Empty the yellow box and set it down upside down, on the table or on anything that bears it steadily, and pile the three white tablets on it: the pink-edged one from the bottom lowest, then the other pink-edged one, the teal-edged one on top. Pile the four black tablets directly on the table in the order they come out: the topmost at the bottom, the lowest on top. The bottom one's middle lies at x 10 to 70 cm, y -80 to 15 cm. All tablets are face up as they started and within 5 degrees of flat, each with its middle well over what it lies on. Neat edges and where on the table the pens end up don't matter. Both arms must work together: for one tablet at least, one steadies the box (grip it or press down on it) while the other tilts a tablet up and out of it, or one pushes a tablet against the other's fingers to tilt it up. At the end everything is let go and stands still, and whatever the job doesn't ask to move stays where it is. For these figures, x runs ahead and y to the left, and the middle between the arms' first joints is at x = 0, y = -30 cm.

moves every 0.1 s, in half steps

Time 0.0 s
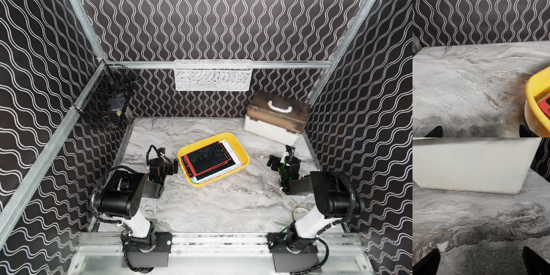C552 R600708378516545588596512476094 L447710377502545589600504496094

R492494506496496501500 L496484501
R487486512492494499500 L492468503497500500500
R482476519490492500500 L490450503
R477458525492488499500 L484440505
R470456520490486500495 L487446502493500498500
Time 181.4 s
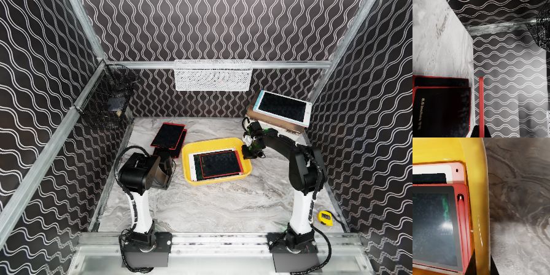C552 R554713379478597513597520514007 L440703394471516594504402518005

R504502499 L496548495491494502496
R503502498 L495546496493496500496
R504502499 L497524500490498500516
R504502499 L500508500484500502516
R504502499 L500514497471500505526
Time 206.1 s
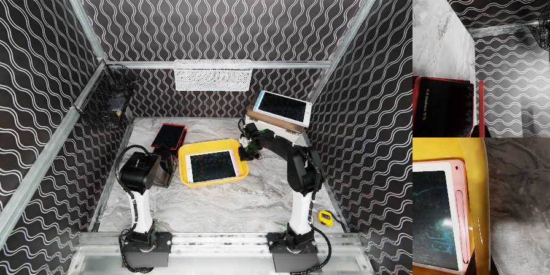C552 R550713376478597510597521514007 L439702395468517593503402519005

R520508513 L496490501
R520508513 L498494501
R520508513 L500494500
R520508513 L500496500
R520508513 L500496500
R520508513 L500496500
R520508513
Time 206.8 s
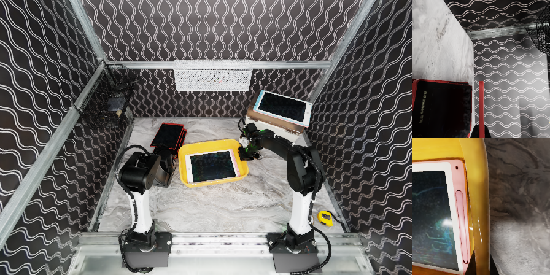C552 R550713376478597510597521514007 L439701396467516593503402518005

R520508513
R520508513
R520508513 L503504500
R520508513 L503504500
R520508513 L503504500
R520508513 L497520500496500501496
R520508513 L490536500491498502496
R520508513 L490546500491498502496
R520508513 L494558499491498502496
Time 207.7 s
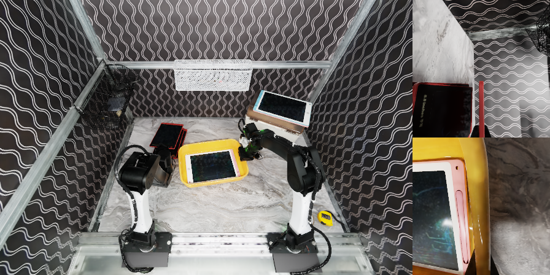C552 R550713376478597510597521514007 L437703396466517593503402519005

R520508513 L499552498484500502516
R520508513 L501534502480500503516
R520508513 L501524502472500503526
R520508513 L500526497462500506514
R520508513 L499538486456502508514
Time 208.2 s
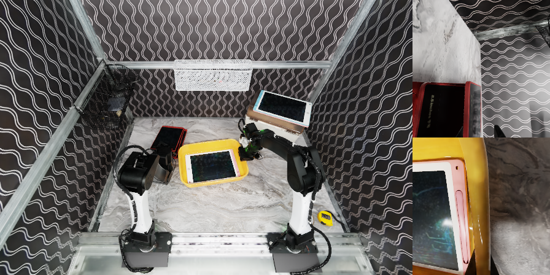C552 R550713376478597510597521514007 L438704397466525591504404528034

R520508513 L497556477449502509507
R520508513 L495568466443500511500
R520508513 L493570460440500510500
R520508513 L491558442444500509506
R520508513 L489550426449500509506
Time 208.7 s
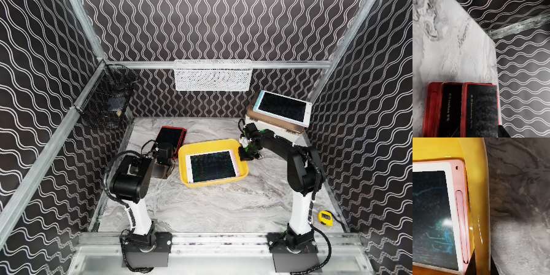C552 R550713376478597510597521514007 L437707393466544583507413549043

R520508513 L485540411456500508508
R520508513 L484538399460500507505
R520508513 L486520405468500507500
R520508513 L491496419472500506500
R520508513 L495464431476500505500
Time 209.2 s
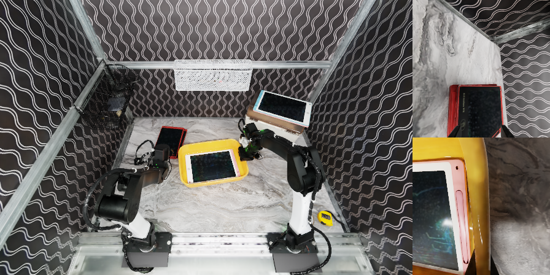C552 R550713376478597510597521514007 L435700382465550579507417555049

R520508513 L497448430475500507500
R520508513 L497478442475500507500
R520508513 L497512460473500508500
R520508513 L497548470470500507500
R520508513 L498556474472500509500
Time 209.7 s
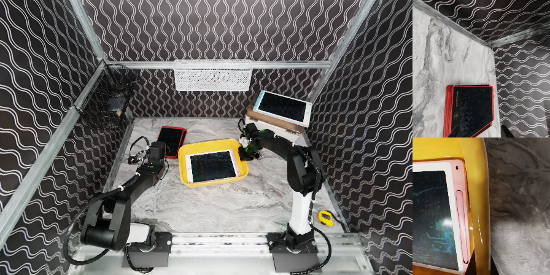C552 R550713376478597510597521514007 L435690376465551578507418557049

R520508513 L500548480478500507500
R520508513 L501542484480500507500
R520508513 L498534487484498505500
R520508513 L496520491489498506500
R520508513 L496506495
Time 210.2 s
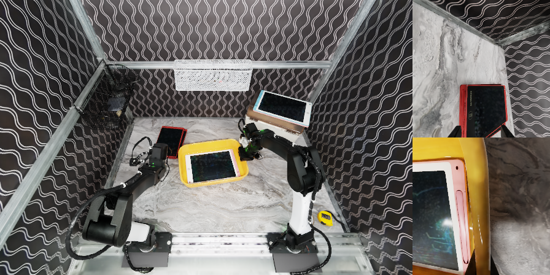C552 R550713376478597510597521514007 L435696374464558573509424564049

R520508513 L497500500
R520508513
R520508513 L500498503
R520508513 L500496503
R520508513 L500496503
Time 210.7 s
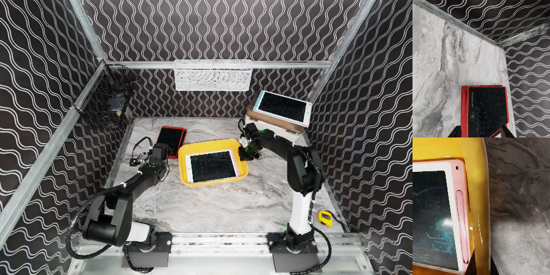C552 R550713376478597510597521514007 L435696373463558573509424565049

R520508513 L500496503
R520508513
R520508513
R520508513 L501496502
R520508513 L501496502
R524502505506500501494 L501498502
R528496497505502504494
R539498498504502512494
R548500507502502519494
R545504516500502533494
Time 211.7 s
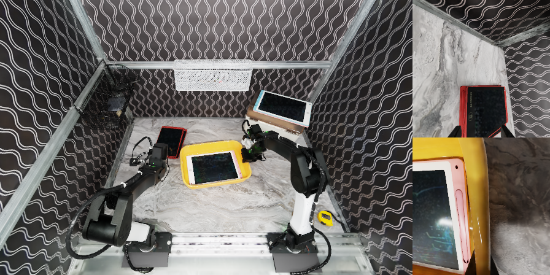C552 R553713373471595508595527515007 L435695374463557573509424564049

R539508518500504543494
R536510521499506548494
R528512524500506550494
R525512526501506552494
R523512527501508552494
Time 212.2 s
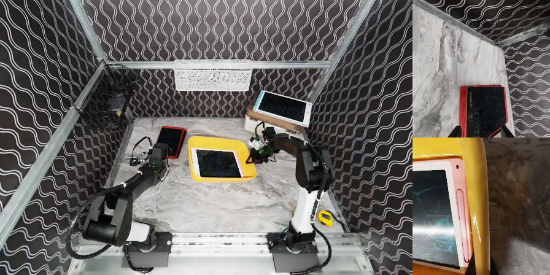C552 R557715373443582502581557511007 L435695374463557573510424564049

R522510526502508549494
R522510526501508544494
R519510526502508536494
R518508527502508526494
R517506525504508512494
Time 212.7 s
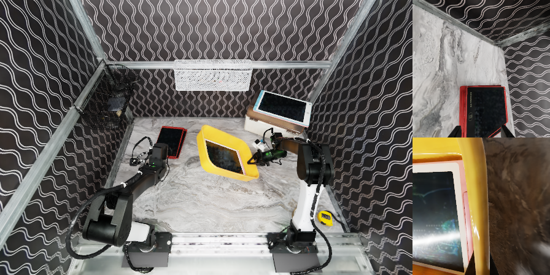C552 R559717373421562500562579507007 L435695374463557573510424564049

R518504527506508501494
R518500527509506488494
R518498527510506480494
R515490526513506468494
R512484526515506454494
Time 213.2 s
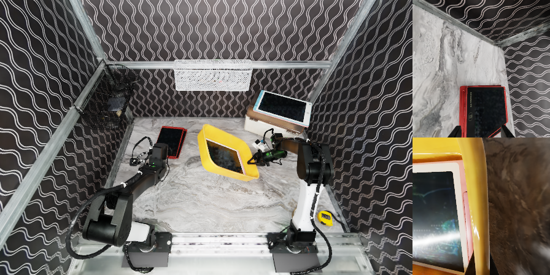C552 R559717373423563500563577508007 L435695374463557573510424564049

R509478526517506442494
R508476527518508438494
R508476527518510441494
R506474528518510444494
R506474528517510450494
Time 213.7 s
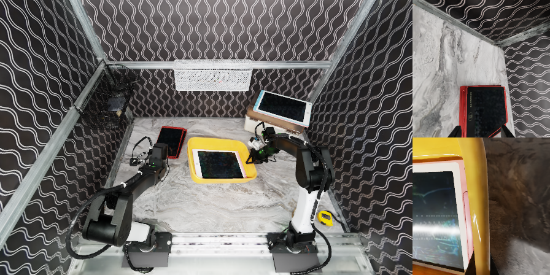C552 R557715372449586502585551514007 L435695374463557573510424564049

R506474528517510452494
R506476528517510457494
R506478528517510460494
R506482528517510467494
R509486528517512472494
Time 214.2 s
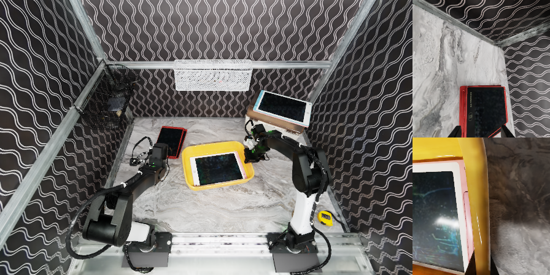C552 R555713372472596505595527517007 L435695374463557573510424564049

R509494528516512481494
R512498529514512489494
R512504529511512494494
R512506529510512497494
R512506529510512497494
R512506529510512497494
R512506529510512497494
R512506529510512497494
R512506529510512497494
R512506529510512497494
R512506529510512497494
R512506529510512497494
R512506529510512497494
R512506529512512499494
R512506529512512499494
R512506529512512499494
R512506529510512497494
R512496529510512500494 L521496504488514504509
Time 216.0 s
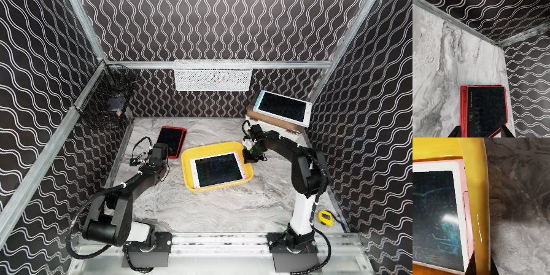C552 R554713372477597507596522518007 L435696374463558573510424565051

R510488530510512503494 L542494506476530508509
R510484530510512503494 L559488505468542511514
R510478530510512503494 L566482505464548512510
R510480530510510503494 L565490493461552515514
R510480530510510503494 L562498483456554515509
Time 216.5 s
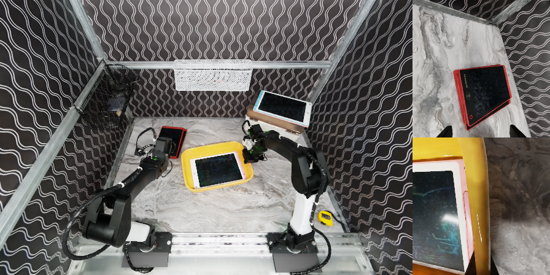C552 R554713372477597507596522518007 L445691375478567571531436570073

R509480528510510503494 L565504476455554517512
R507480530510510503494 L568504474452556516508
R507484530510510503494 L572506476452558516510
R507488530510510503494 L572508473452558516507
R507494530510510503494 L577514472450560517507
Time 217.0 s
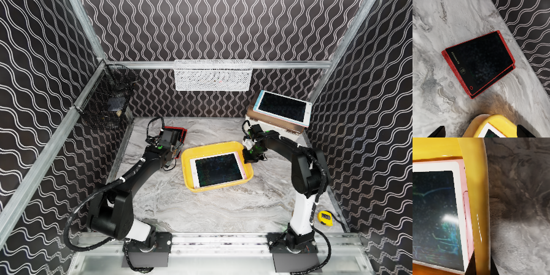C552 R555713372477597507596522517007 L459689373495581559560456566089

R507498530510510503494 L579518472449562519500
R507502530510510503494 L583524474449564519500
R507506530510510503494 L585530473449564519500
R507506530510510503494 L590538470447566520500
R506508528510510503494 L593542467446566518500
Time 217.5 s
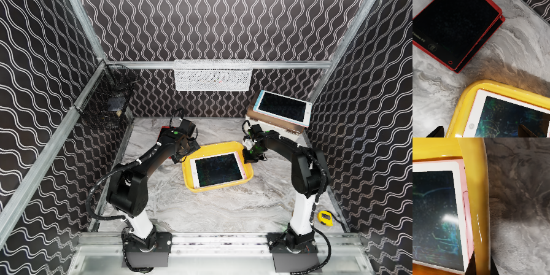C552 R555713372477597507596522517007 L478691372505593535587478545091

R506508528510510503494 L591546461446566518500
R507508530510510503494 L588550454446566518500
R507508530510510503494 L552538456458546514500
R506506528510510503494 L518524461470528510500
R506508528510510503494 L493510468480512507500
